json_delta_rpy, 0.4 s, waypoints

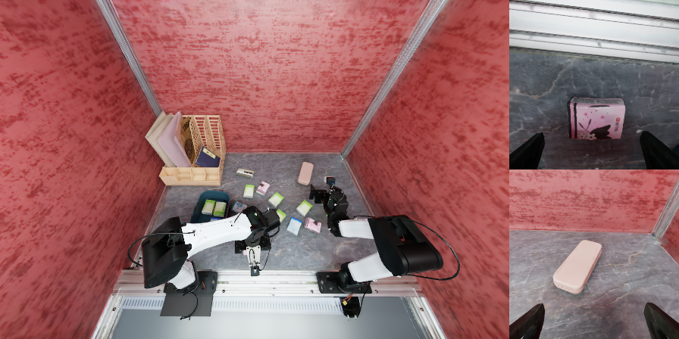R 395 -289 117, 96 -7 -27, -5 -100 8, 90. L 114 61 73, -10 0 -100, -10 100 1, 88. Camera -50 58 797, 63 -1 -77, 0 -100 1

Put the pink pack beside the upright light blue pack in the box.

{"right": {"position": {"x": -36.9, "y": 25.0, "z": -10.0}, "rotation": {"roll": -2.6, "pitch": 7.4, "yaw": 10.8}}, "left": {"position": {"x": -1.5, "y": 5.6, "z": -39.1}, "rotation": {"roll": 0.2, "pitch": -0.9, "yaw": -0.8}, "grip": 1.00}}
